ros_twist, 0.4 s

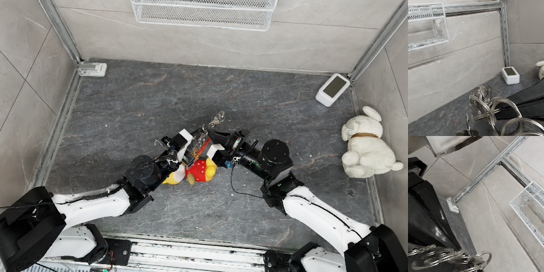R 297 -12 274, 50 86 2, 59 -36 72, 1. L 302 25 256, 77 -63 11, -60 -77 -19, 2. Camera -47 -12 924, 46 2 -89, 8 -100 1

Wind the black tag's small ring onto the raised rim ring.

right_twist: {linear: {x: 0.000, y: 0.000, z: 0.000}, angular: {x: 0.00, y: 0.00, z: 0.00}}
right_gripper: {position: 0.000}
left_twist: {linear: {x: 0.000, y: -0.001, z: 0.000}, angular: {x: 0.00, y: 0.00, z: 0.00}}
left_gripper: {position: 0.000}
